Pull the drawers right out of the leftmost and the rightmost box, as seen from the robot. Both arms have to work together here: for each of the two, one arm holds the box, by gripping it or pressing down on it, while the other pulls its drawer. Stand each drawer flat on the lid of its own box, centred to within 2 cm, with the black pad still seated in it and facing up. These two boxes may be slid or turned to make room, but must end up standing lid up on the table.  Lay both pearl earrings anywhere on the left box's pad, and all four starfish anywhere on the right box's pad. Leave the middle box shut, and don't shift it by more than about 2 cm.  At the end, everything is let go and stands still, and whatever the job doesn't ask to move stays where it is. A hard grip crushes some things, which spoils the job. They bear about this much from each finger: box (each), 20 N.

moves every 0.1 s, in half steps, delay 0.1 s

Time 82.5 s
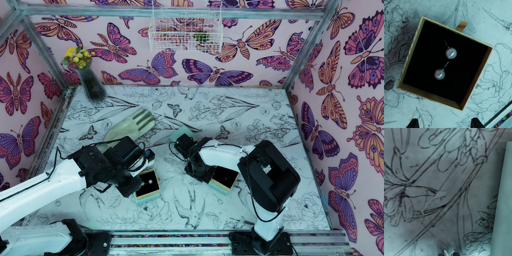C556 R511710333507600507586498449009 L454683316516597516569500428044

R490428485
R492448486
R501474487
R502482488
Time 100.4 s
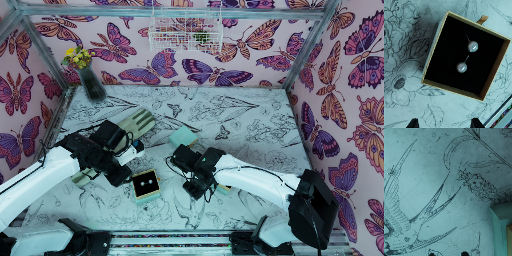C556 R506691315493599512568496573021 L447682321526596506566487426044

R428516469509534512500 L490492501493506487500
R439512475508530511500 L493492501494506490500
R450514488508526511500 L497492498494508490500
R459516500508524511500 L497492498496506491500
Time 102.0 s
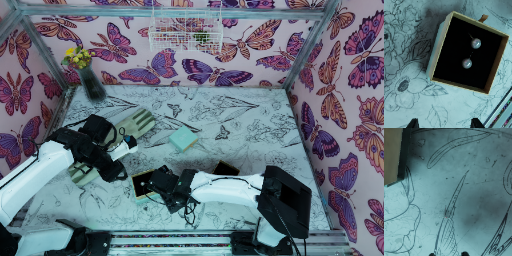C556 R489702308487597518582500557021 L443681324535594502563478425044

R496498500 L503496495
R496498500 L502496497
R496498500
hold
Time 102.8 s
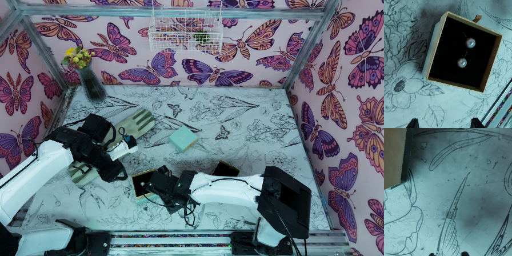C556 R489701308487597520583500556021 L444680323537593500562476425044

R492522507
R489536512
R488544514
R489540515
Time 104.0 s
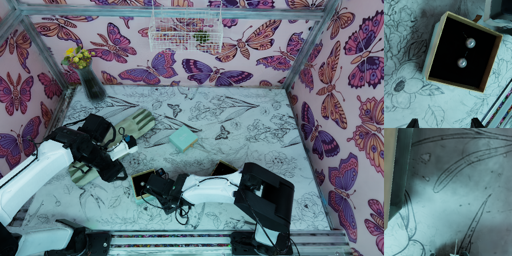C556 R485711310487597520583500556018 L444680323537593500562476425044

R505502507499498497494
R504502505499500497494
R503502504498500499495
R500500500500500500495
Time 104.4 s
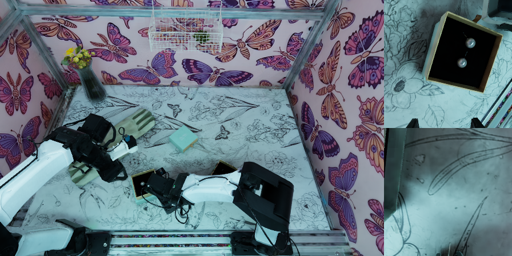C556 R486712310487597520583499556010 L444680323537593500562476425044

R500500500500500500495
R500500500500500500495
R500500500500500500495
R500500500500500500507
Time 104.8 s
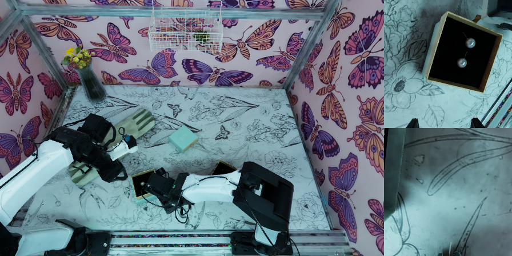C556 R486712310487597520583499556009 L444680323537593500562476425044

R502482497
R505466491
R510442483
R513418477
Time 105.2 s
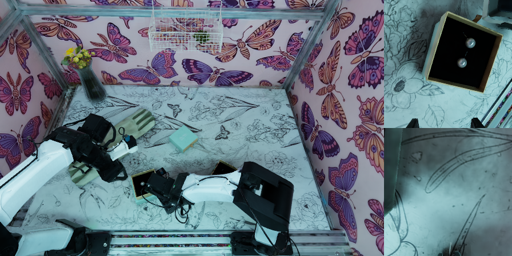C556 R487711310489598519583498556009 L444680323537593500562476425044

R506426481
R500450484
R500478491
R499488493
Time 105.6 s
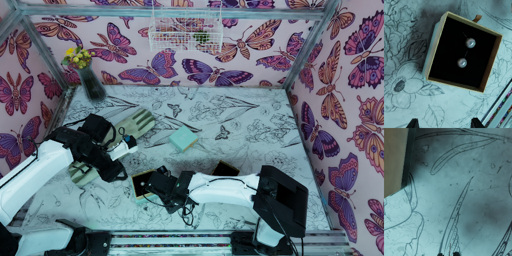C556 R488703308488597520582499557009 L444680323537593500562476425044

R496486495
R493486496
R492486498
R494488499
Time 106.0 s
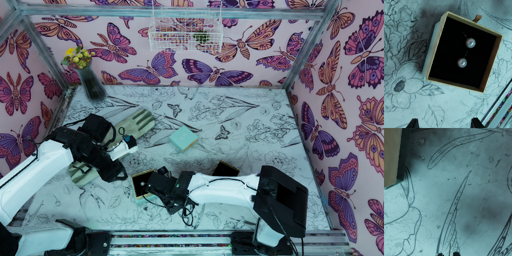C556 R488703308488597520583499556009 L444680323537593500562476425044

R496490500
R497492501
R497496501
hold
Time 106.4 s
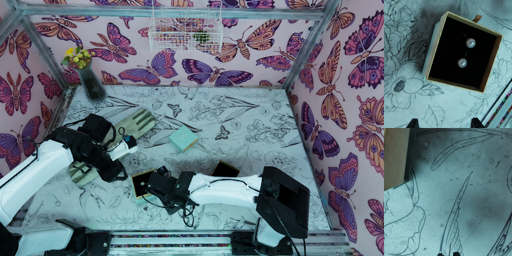C556 R488702307488597520583499555009 L444680323537593500562476425044

hold
hold
R518482508499494497500
R539462517497490494500
R562456528496484491500
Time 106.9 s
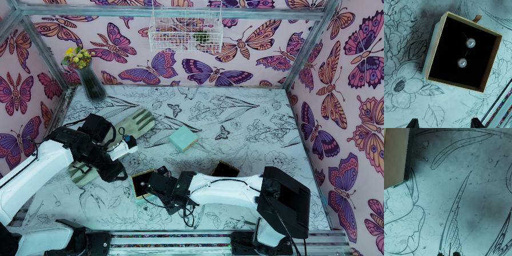C556 R489700308487597520582499557009 L444680323537593500562476425044

R579464535493480487500
R591480530491474483500
R571498512490476485500
R573502509487474486500
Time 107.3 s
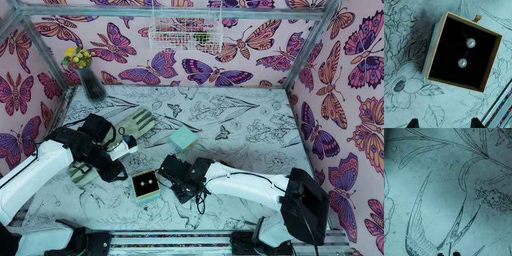C556 R500692316490597521580496560009 L444680323537593500562476425044

R580504508485472485500
R592500515485470485500
R572504506486476488500
R570504502485472489500
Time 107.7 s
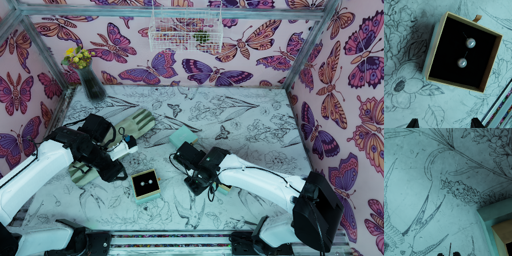C556 R511689321493598518575494566009 L444680323537593500562476425044

R573506504484470491500
R587500512483470493500
R567502503485474494500
R562504500484470496500
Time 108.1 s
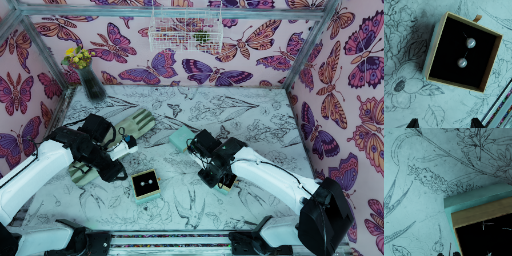C556 R523687326495599515569493572009 L444680323536593500562476425044

R563502503485468498500
R577496513486468501500
R575508517486468504500
R564520517487464507500
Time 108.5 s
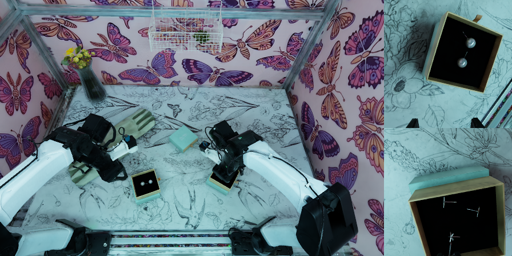C556 R535686329496599510563495578009 L444680323536593500562476425044

R532546509490470506500
R507568499490476506500
R491572492490482506500
R488562493492488507500
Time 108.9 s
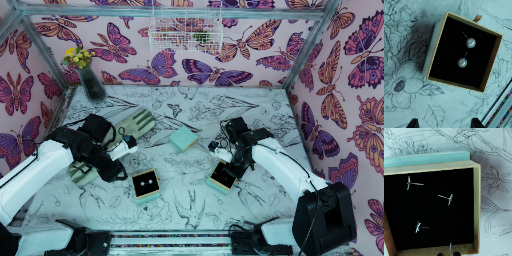C556 R540692330496600506555498583009 L444680323536593500562476425044

R488538498496492507500
R490526497496494507500
R491520492494494506514
R492520489492494507513
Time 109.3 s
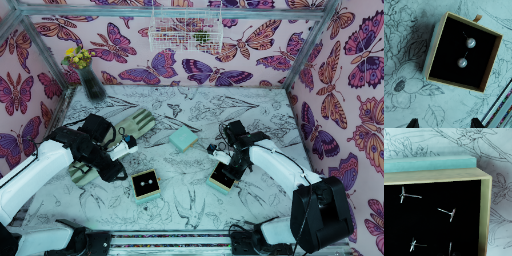C556 R540695332495600508554496584013 L444680323536593500562476425044

R493520487490494506509
R494520485490496506500
R496518486491496504500
R499512490
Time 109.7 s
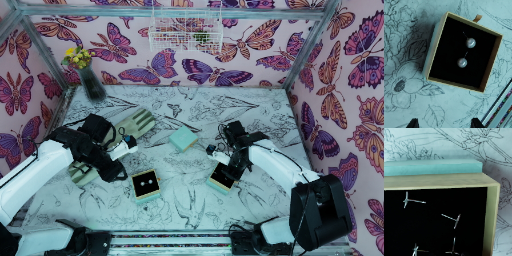C556 R539697331493600505552499585022 L444680323536593500562476425044

R501474494
R505442496
R505424496502508501500
R505414496506516501500
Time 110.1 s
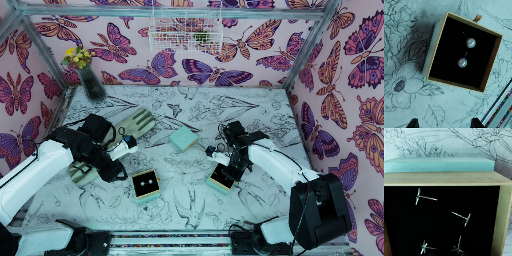C556 R538692331491600504551501586022 L444680323536593500562476425044

R504436484506530501508
R505456475505542503508
R503472474505550503510
R502482476507554504506
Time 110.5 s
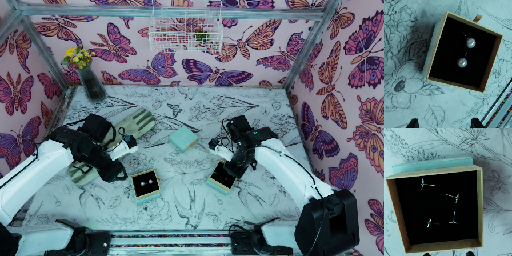C556 R538684330489599510563499578031 L444680323536593500562476425044

R504492481503542502500
R506494485505544503506
R503492486507548504506
R503492490508538502500
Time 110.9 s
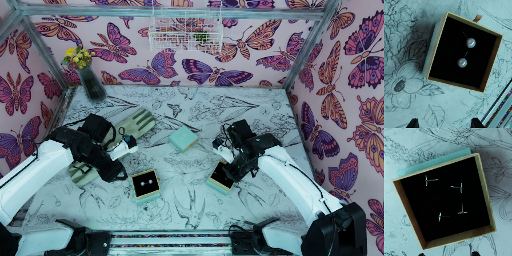C556 R538684325489599512576500565039 L444680323536593500562476425044

R501488494511542504506
R500488496512546507506
R502492497510538506500
R503490504508528502500
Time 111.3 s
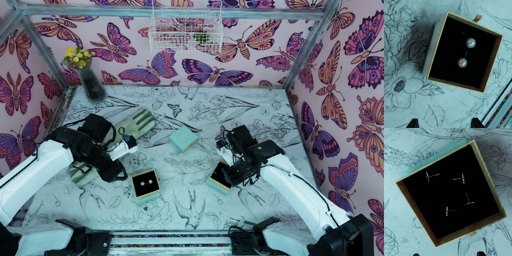C556 R537683323488598517586502551044 L444680323536593500562476425044

R503492511507518499500
R503494511505512498500
R503494511505508498500
R504494509506506497500
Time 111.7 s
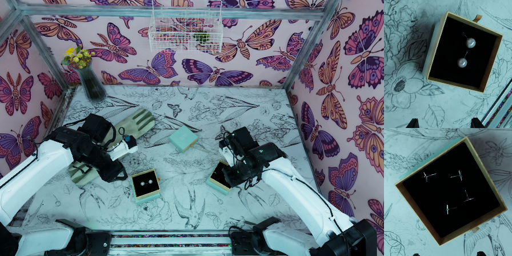C556 R537683323488598518589502546044 L444680323536593500562476425044

R502494508505504498500
R501494507
R500494504
R501494503
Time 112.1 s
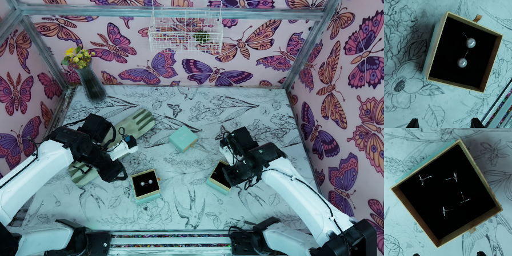C556 R538683324490597520590501544044 L444680323536593500562476425044

R499496502
R499496502
R499496502
hold
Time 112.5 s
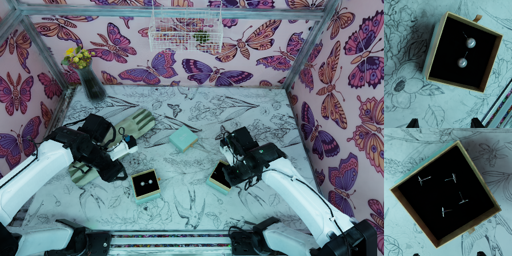C556 R538683324490597520590500544044 L444680323536593500562476425044

hold
hold
hold
hold
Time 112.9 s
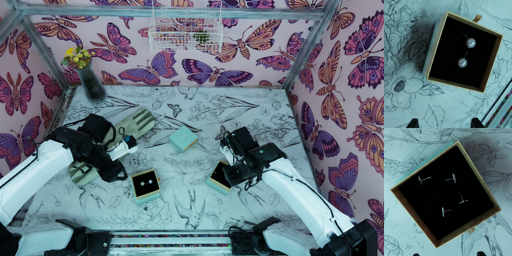C556 R538683324490597520590500544044 L444680323536593500562476425044

hold
hold
hold
hold
